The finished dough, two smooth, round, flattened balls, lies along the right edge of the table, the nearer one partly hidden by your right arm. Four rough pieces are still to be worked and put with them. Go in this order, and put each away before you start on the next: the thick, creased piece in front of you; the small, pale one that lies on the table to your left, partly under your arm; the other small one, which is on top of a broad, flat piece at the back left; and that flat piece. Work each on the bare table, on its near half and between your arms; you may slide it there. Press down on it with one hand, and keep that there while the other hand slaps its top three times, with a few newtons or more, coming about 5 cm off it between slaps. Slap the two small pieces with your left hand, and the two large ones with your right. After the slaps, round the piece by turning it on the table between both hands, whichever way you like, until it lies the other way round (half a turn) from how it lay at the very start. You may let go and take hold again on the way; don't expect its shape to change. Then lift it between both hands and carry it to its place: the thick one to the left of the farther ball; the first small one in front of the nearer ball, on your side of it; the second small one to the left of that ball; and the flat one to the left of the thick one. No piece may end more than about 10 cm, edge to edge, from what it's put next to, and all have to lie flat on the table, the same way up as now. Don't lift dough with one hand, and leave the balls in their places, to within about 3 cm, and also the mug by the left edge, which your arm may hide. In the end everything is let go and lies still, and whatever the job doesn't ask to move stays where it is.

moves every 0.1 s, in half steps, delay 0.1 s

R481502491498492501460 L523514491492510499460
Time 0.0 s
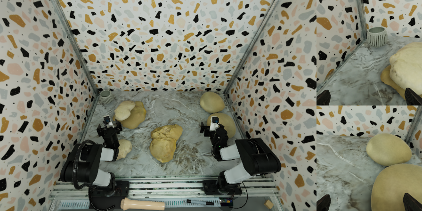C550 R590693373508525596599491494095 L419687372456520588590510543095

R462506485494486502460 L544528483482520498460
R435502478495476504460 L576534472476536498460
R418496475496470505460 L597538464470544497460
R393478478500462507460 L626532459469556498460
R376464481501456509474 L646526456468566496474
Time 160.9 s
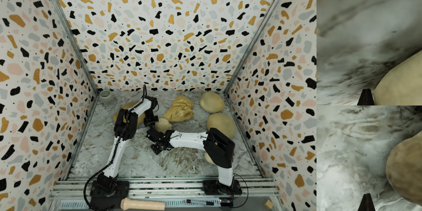C550 R502714337483595525575496566000 L495721374520593469598483513000

R528460433484478492500 L494454581531504488500
R514424465491472501500 L499426553528514480500
R510404500494460512500 L495420521531536468500
R508400521491450519500 L494410509542556455500
R512408551493440527500 L488404487557576446500
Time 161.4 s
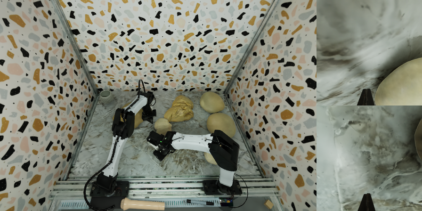C550 R506710327485598510563501578000 L492717385527595482596473503000

R517418564495432534500 L490406475571590441500
R519442580502426540500 L495424452584604439500
R513458594508422549500 L504438438596614438500
R515466603518420556500 L505450425606614441500
R512470609527420562500 L503452422611610442500
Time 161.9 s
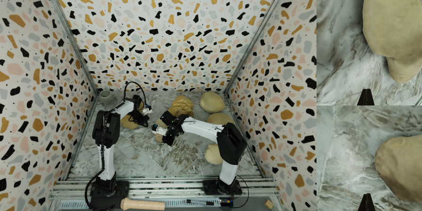C550 R513702345465594497534515593000 L485708370549587491570455445000

R515476603534426561500 L501452430612598446500
R514474598541432560500 L499452437610588450500
R510474582539444551500 L503460449597570460500
R504478571537454545500 L506468456583556468500
R497492544528466532500 L512484472560540474500
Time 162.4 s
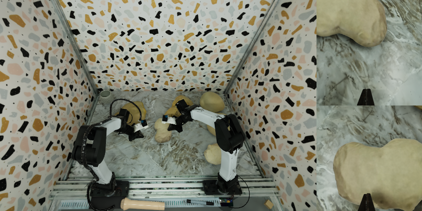C550 R520702366440580494498506600000 L481706350568574503521484404000

R494508526519476523500 L516500481540528481500
R491506509508486514500 L517498493521516485500
R492500499500492507500 L515492497509508489500
R495492496499496506500 L515484504506506488500
R495490496 L514484502503504488500
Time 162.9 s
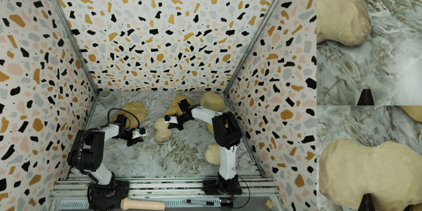C550 R520705370434575493487498599000 L480709346571570506508499400000

R496490498 L514484502503504488500
R495490496 L514484502502504489500
R496490498 L514484502502504489500
R498492497 L513486501502504489500
R499492498 L511486502503502490500
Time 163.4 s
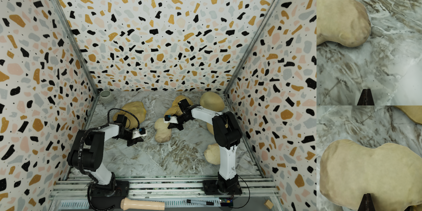C550 R520705370433574493487498599000 L481708346572569505507500400000

R500494500 L510490503503502493500
R498496501 L507492503
R501496502 L504496502
hold
hold
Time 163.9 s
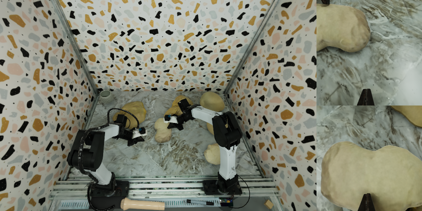C550 R519704370432573492486498599000 L482707346575566505507500400000

hold
R502474503500504500540 L500480503498498501540
R504450502501506502540 L499462506497498502540
R514454505504512502540 L505472524493498507540
R522462506507518503540 L513488538491496511540
R535476504508528504535 L522508568492494513536
